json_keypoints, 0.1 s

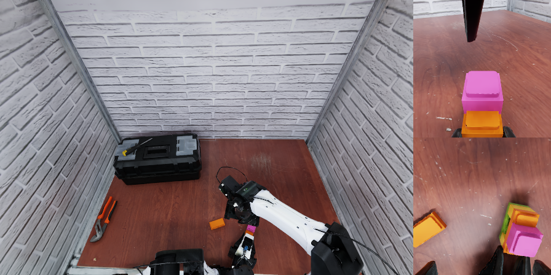R 250 -120 110, 13 -5 -99, -25 -97 1, 80. L 197 -150 32, 89 -40 -20, -41 -91 -2, 30. Camera -53 -12 891, 69 4 -72, 3 -100 -3
{"right": {"points": [234.8, -114.6, 228.5, 262.6, -71.7, 109.0, 237.8, -168.7, 110.3]}, "left": {"points": [89.6, -101.6, 55.4, 186.5, -172.7, 31.4, 207.3, -126.7, 32.2]}}

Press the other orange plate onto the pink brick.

{"right": {"points": [242.4, -81.0, 223.4, 250.4, -32.4, 103.0, 250.9, -132.8, 104.4]}, "left": {"points": [89.5, -101.3, 55.4, 192.8, -158.6, 31.7, 201.0, -140.3, 32.0]}}
